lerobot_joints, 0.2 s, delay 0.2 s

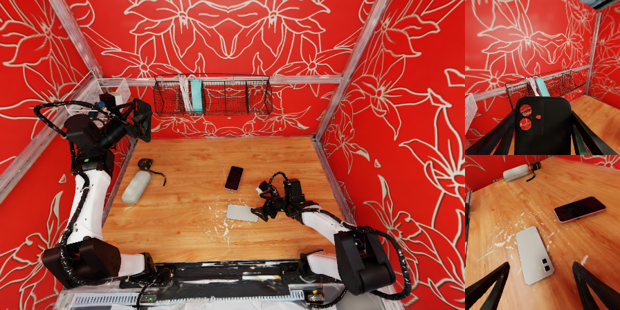R joints 12 72 27 -5 -41 -27, 255 -136 82, 34 75 -57, 85 -51 -15, 93. L joints 14 78 82 4 45 1, 412 285 474, 85 -52 11, -51 -85 -11, 74. Camera -131 -14 866, 65 -1 -76, -2 -100 0
{"right_j1.pos": 11.9, "right_j2.pos": 72.4, "right_j3.pos": 27.3, "right_j4.pos": -5.1, "right_j5.pos": -41.5, "right_j6.pos": -27.3, "right_grip.pos": 100, "left_j1.pos": 13.6, "left_j2.pos": 78.5, "left_j3.pos": 81.7, "left_j4.pos": 4.1, "left_j5.pos": 44.8, "left_j6.pos": 1.2, "left_grip.pos": 79}

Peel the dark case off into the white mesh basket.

{"right_j1.pos": 19.4, "right_j2.pos": 73.6, "right_j3.pos": 31.3, "right_j4.pos": -1.7, "right_j5.pos": -25.5, "right_j6.pos": -11.8, "right_grip.pos": 100, "left_j1.pos": 16.0, "left_j2.pos": 86.9, "left_j3.pos": 96.3, "left_j4.pos": -1.6, "left_j5.pos": 33.4, "left_j6.pos": -2.0, "left_grip.pos": 35}
